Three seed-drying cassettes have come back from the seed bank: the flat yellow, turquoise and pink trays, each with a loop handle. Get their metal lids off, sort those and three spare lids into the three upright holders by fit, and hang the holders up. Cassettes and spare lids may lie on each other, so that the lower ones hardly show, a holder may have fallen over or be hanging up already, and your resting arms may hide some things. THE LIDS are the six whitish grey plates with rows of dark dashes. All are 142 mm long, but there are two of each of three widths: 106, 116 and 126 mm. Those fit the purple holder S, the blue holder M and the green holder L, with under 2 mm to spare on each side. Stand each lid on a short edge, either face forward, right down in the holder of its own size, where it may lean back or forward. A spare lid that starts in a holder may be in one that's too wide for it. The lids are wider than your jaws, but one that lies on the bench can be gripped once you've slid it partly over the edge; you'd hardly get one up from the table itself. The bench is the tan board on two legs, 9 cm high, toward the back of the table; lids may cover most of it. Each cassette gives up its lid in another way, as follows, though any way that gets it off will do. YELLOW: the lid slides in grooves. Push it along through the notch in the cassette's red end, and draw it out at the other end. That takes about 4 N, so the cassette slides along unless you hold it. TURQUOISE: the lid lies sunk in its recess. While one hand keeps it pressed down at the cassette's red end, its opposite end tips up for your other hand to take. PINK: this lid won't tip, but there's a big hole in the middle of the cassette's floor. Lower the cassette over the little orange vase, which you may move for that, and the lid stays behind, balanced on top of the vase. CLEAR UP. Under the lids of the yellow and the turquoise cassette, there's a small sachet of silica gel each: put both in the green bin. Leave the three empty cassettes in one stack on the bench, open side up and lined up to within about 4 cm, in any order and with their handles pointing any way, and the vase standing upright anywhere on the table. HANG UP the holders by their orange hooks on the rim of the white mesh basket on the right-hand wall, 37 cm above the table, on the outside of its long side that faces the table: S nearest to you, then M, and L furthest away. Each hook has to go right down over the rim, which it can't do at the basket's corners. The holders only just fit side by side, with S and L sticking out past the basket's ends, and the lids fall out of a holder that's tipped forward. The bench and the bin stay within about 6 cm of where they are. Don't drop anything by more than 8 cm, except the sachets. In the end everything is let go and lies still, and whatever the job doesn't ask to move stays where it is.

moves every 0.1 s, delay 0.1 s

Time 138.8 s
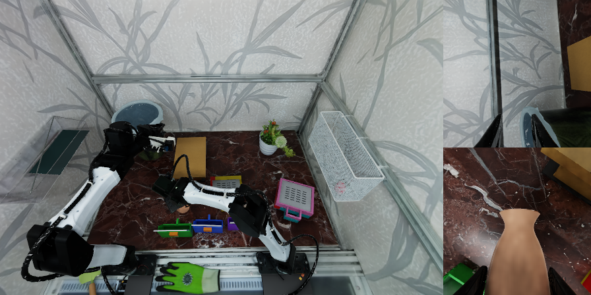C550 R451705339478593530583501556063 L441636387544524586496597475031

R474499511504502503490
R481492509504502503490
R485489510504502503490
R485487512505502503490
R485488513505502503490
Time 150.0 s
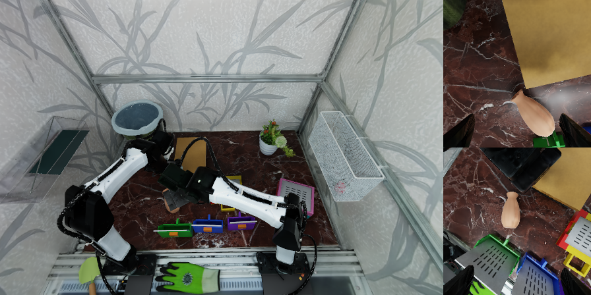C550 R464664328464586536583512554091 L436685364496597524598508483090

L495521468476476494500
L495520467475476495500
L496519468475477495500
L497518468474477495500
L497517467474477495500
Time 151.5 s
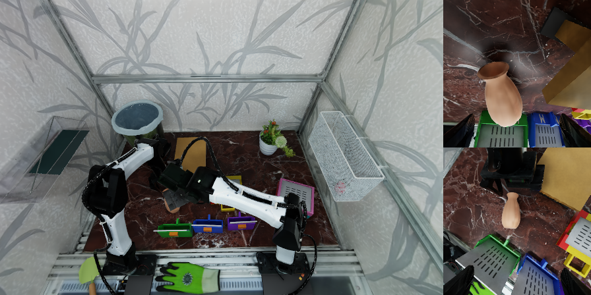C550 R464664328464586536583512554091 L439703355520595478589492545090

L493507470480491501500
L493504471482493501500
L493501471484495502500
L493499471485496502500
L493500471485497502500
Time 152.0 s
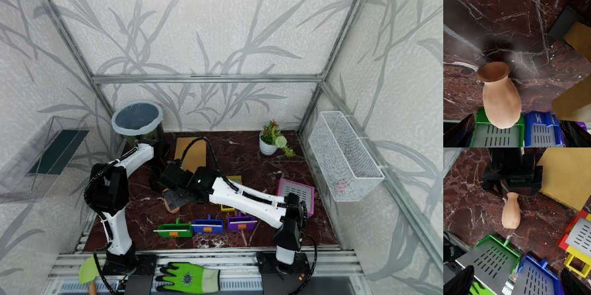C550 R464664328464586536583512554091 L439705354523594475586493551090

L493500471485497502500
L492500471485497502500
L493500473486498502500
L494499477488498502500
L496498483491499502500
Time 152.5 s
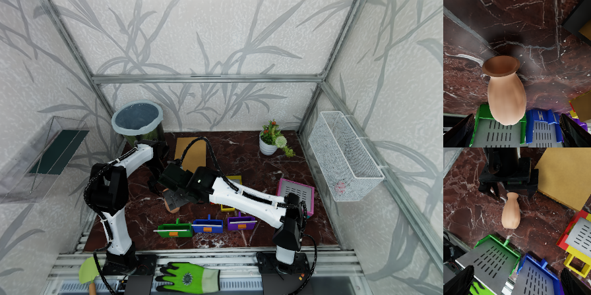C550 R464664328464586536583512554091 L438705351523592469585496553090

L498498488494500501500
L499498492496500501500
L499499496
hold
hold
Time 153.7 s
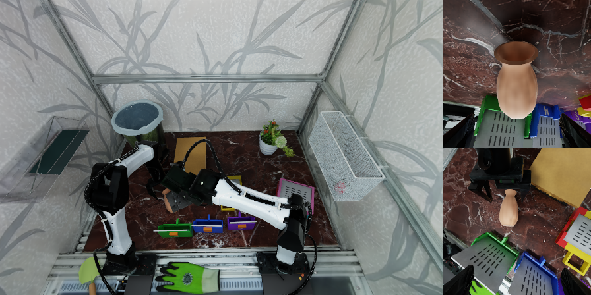C550 R467666327464586536583512554091 L437705346522590462584502554090

R533495475500497511500 L506517498503499500500
R520495482500497510500 L507512502504500500500
R517497483499497510500 L508510504505500499500
R519502482499497509500 L509511504506501499500
R528507476499496509500 L508514500505501499500
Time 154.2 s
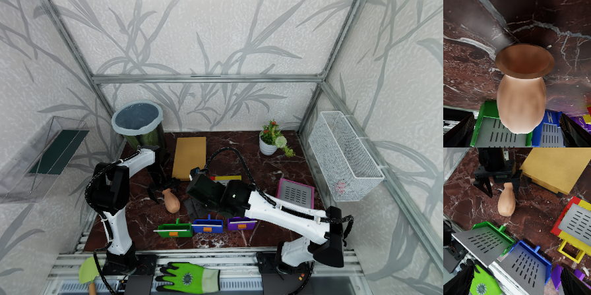C550 R481664320455581537581519556091 L437710344521590461584504555090

R521502480499496508500 L508510501505501499500
R520500482500497510500 L508509503505501499500
R519502483500497509500 L508509505506500499500
R523508481499497508500 L508510503505501499500
R520504482499497507500 L507509502505501499500
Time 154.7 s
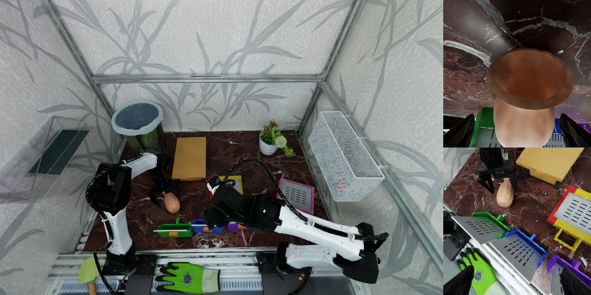C550 R495666313447576537578526558091 L438715341521590461584504555090

R511502487499497506500 L507506504505501499500
R507504489499497505500 L506504504505501499500
R505507490498497503500 L506502505505501499500
R506507490498497503500 L506502504504501499500
R504505491498497503500 L505501504504501499500
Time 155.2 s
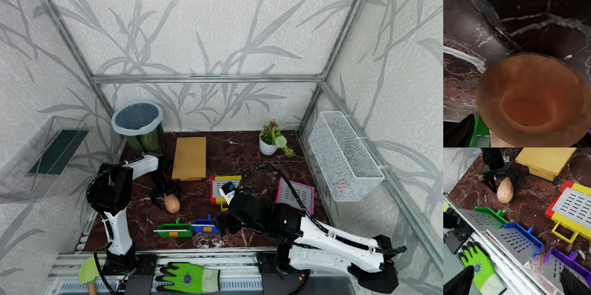C550 R502667310442572538575530559091 L439718341521590462584504555090

R504505492499497503500 L505501504504501499500
R503505492499498502500 L505502503504502499500
R502505492499498502500 L505501503504502499500
R503505493499498502500 L505501503504502499500
R501505494 L505500504504501499500
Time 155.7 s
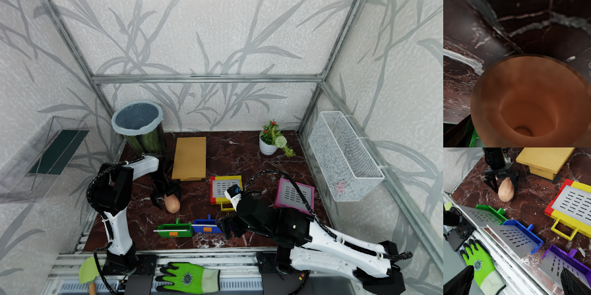C550 R506668308439570538574532559091 L439719340521590462584504555090

R498504495 L505500504504501499500
R496503496 L505499504504501499500
R496504496498498500500 L505499504504502499460
R496504496498498500500 L504498504503501499460
R496504496498498499500 L502498504503501499478
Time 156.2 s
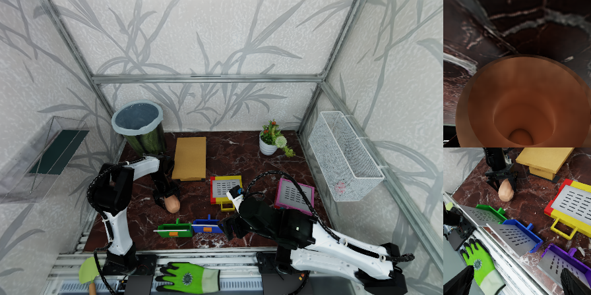C550 R507668308438569538574533559091 L440719340520590463584503554068

R496503496 L501498503502500499487
R496502497 L501498503502500499487
R497501498 L501498503502500499487
L500498501
L500498499
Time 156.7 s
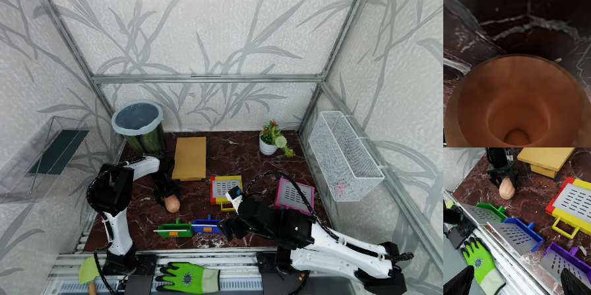C550 R506668307438570537573533560091 L440719341521591465584501554064

L499498499
L499499499
L499494498
L499488498
L499476497
L499466498499501501490
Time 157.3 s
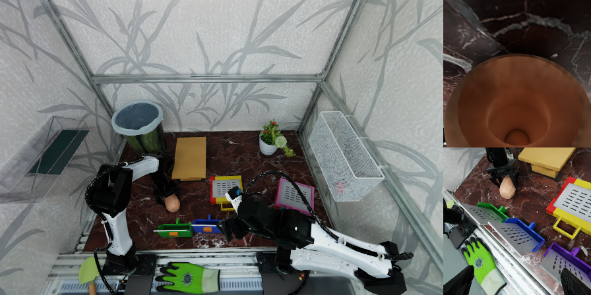C550 R506668307438570537573533560091 L440718341521591465584501554064

L502460498504502501490
L505459496508504501490
L513465492513507501490
L519472492515508501490
L526482496517509501490
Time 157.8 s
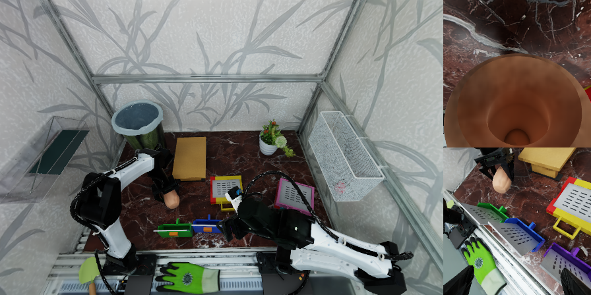C550 R506668307438570537573533560091 L444703340522594475587493549064

L530489503518510501490
L536493513521510500490
L539495519523510499490
L527497519518506499490
L528497523518506499490
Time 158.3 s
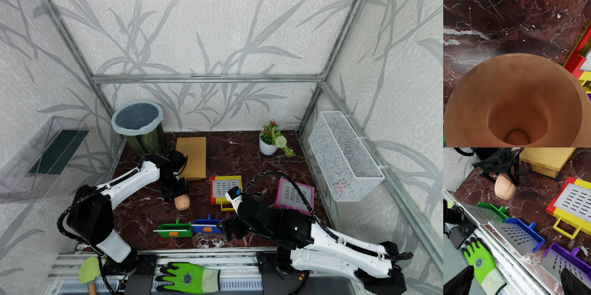C550 R506668307438570537573533560091 L458697337521597491594482530064

L532496526520507498490
L527496525518506498490
L535494527520507497490
L538493531522507497490
L533494531520506497490
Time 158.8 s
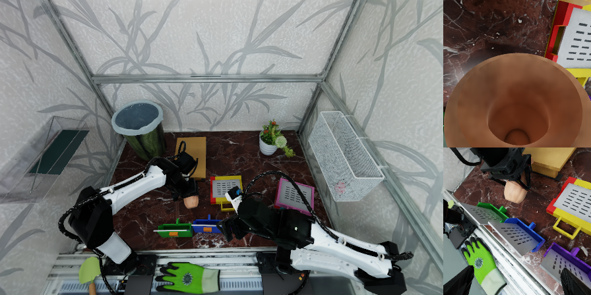C550 R506668307438570537573533560091 L468697340523597504596477517064

L539493533521507496490
L543493537523508496490
L539492536522507496490
L545491536523509495490
L547489538525509495490
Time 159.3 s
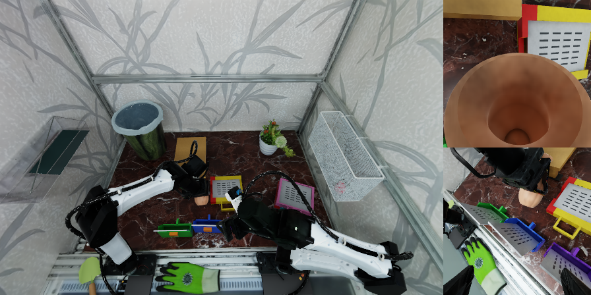C550 R506668307438570537573533560091 L479697344526595517596473502064

L542489536523507495490
L547488536524508494490
L549486538526509493490
L545486536523507494490
L549485536525508493490
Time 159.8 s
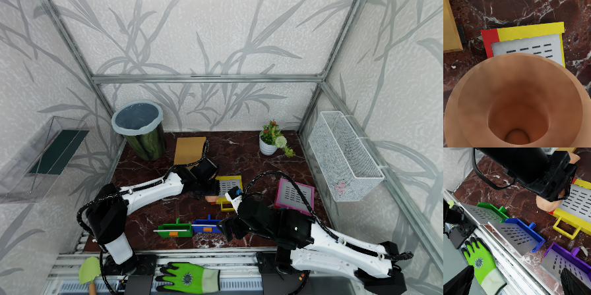C550 R506668307438570537573533560091 L491698349532590530595471486064

L552483537526509493490
L546482535524507493490
L550481535525508492490
L553479535527508491490
L547479533525507491490
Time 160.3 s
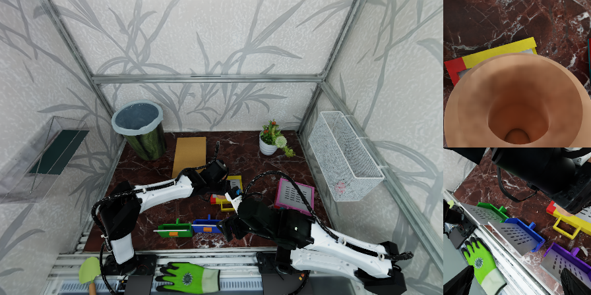C550 R506668307438570537573533560091 L504699354538583540591473469064

L551479532526507491490
L554478533527508490490
L548477532525506490490
L551478531526507490490
L553477531528508489490
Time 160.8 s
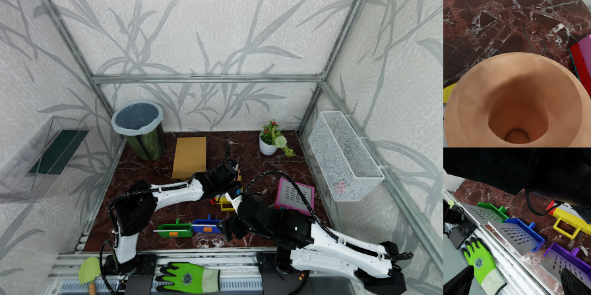C550 R506668307438570537573533560091 L517701358546574549586477454064

L548475529525506489490
L550478527526507489490
L553478528528507488490
L547476527525505488490
L546480524525506488490
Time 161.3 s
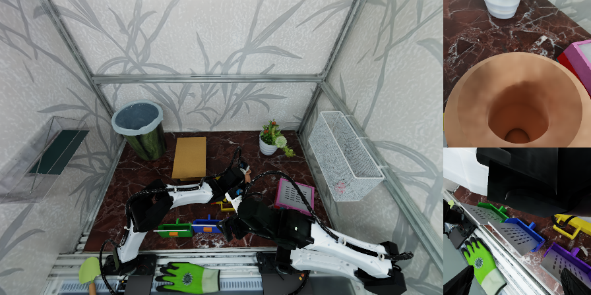C550 R506668307438570537573533560091 L530704363555563555578484440064

L543479522525507487490
L542477523525506487490
L539479521524506486490
L535477518522505486490
L533475517521504486490
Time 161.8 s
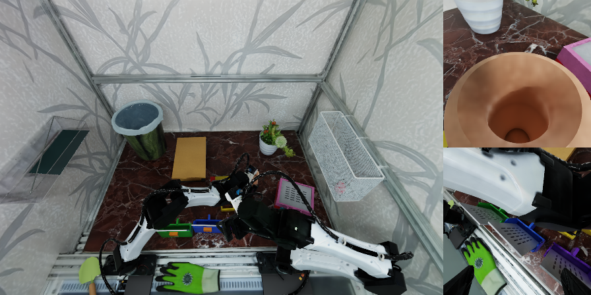C550 R506668307438570537573533560091 L540709366562552558571493430064

L530473515519504486490
L528471513518504486490
L525472512517503486490
L523474512516502486490
L522476512515502486490
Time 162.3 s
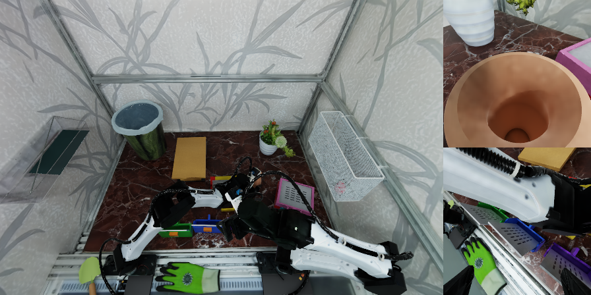C550 R506668307438570537573533560091 L544712368567544560568498426064

L521477511515502486490
L519475510513501487490
L517473509512501488490
L515473508510500489490
L514473508509500489490
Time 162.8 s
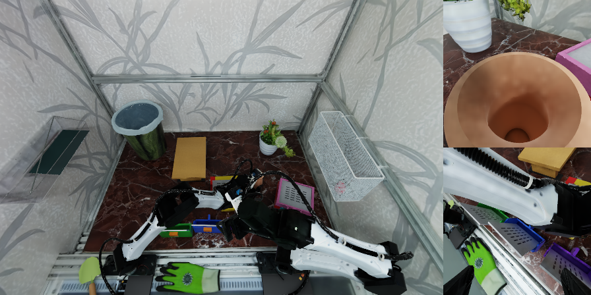C550 R506668307438570537573533560091 L546713369569539561566500425064

L514474508509500489490
L514474508509500489490
L512475507508500490490
L508478505507499491490
L505482503505499493490
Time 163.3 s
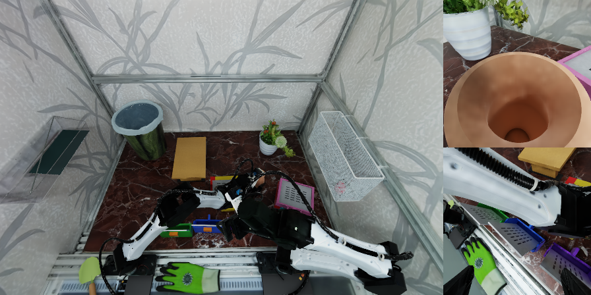C550 R506668307438570537573533560091 L549710370571533562565501424064

L503486503504499494490
L501491503502499496490
L500495503
L499499502
L499501502
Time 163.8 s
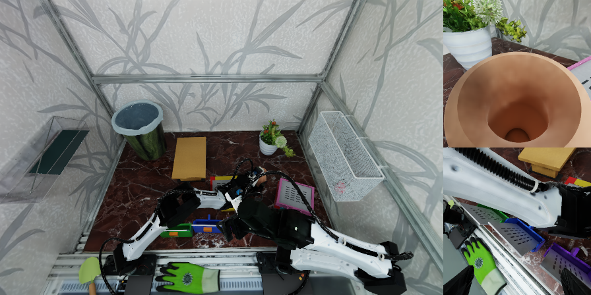C550 R506668307438570537573533560091 L551706371573526563565500424064

L499502501
L499502501
L499501501
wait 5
R507503502499501499500 L500505500
R514507504498502498500 L500507500
R526513510497506495500 L500513501
R537520514496509492500 L500517502
R537524511496508491500 L500516502
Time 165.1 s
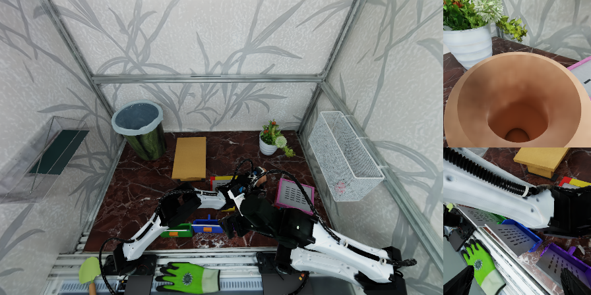C550 R509668310439570539575535556091 L551708371573527563566500425064

R539530508495508489500 L501511501
R541532506494508488500 L501505501
R538530506494508488500 L501502501
R539530505493509488500 L501503500501500499490
R541531504493509488500 L500504500
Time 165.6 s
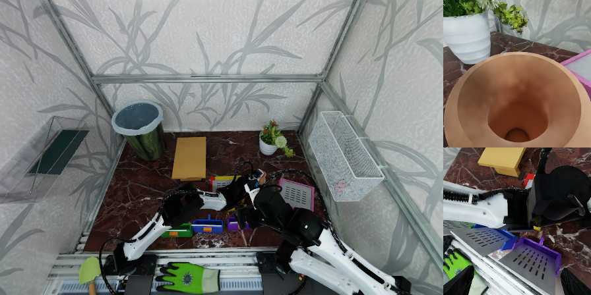C550 R523673316451574547586530541091 L551712371572528563566500425064

R538530503493509489500 L500504500
R538529501493509489500 L499504500500500500528
R538529500493509490500 L499505500500500500528
R535527499493507491500 L499504500500500500519
R537528499493508491500 L499504500
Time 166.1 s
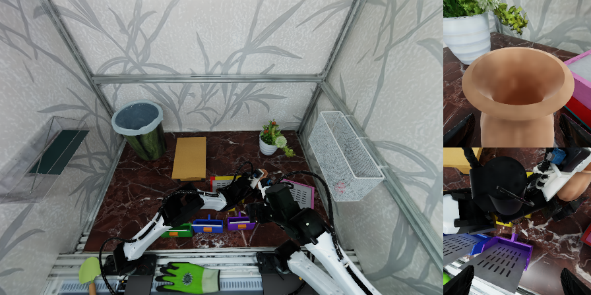C550 R537679322468580551594523523091 L551712371573527563566500425090

R537528499493508491500 L499504500
R532526498493507492500 L499503500
R533526496492507492500 L496500497
R534527496492508492500 L493498494
R533528495491508493500 L491498492
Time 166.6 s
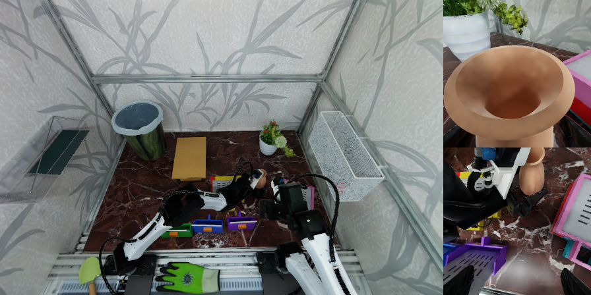C550 R551684325484583553599515506091 L551713371573527563566500425090

R534529495491509493500 L483495486
R536527496492509494500 L479485483
R535525497493509494500 L476482482
R535525497494510495500 L476477486
R535525497494511495500 L476472489
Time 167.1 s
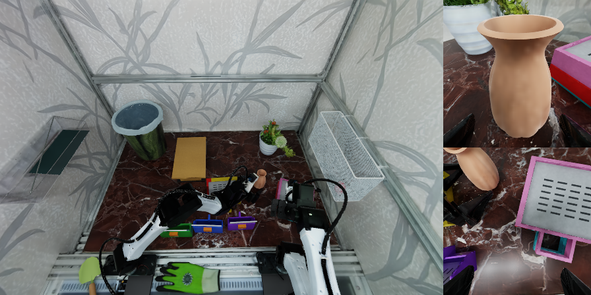C550 R567692326501588548599507486091 L544715367572529563566501425090

R534525496494511496500 L478470492500499498500
R529523495495510497500 L477462503501498498500
R524521495496508498500 L476456513501497497500
R520520494496508498500 L472455520501497497500
R512516494496505499500 L473458525501495498500
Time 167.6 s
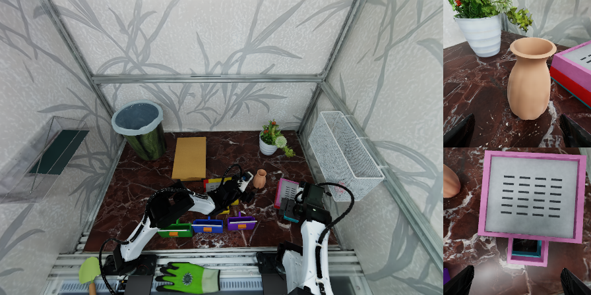C550 R579697326511589544595503470091 L536707367571528565567501426090

R505514494496502499500 L478466523500495499500
R502511493496501500500 L484474517499496500500
R501511492496500500500 L488476514499497500500
R500511491496500500500 L491474512499497500500
R500511491496500501500 L497469512501497498500
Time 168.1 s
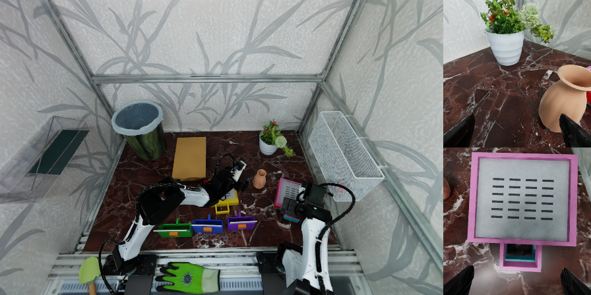C550 R581699327513589544595502468091 L529700376566527570573500431090

R500510492496501501500 L501467511501498497500
R500506494 L502469510501498497500
R499504496 L501474509501498498500
R499503497 L499478509
R499502498 L499481509500497499500
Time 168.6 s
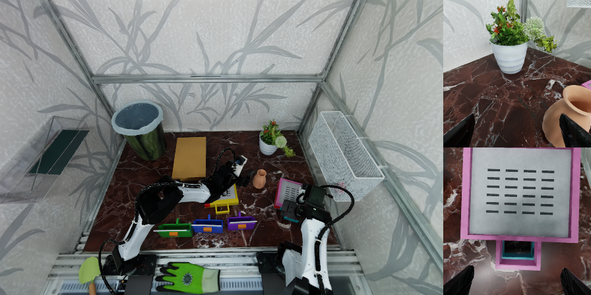C550 R581701325513590541595501468091 L530694379566524571574500432090

R499501498 L499482509
R499501498 L498485508
R499501498 L497490506
L496494504
L496495503
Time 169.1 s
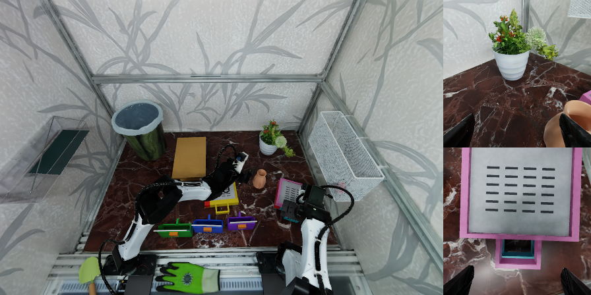C550 R581701325513591540595501467091 L532691381565523573575499433090

L496495502
L496494502
L496493502
L497491502
L499489501
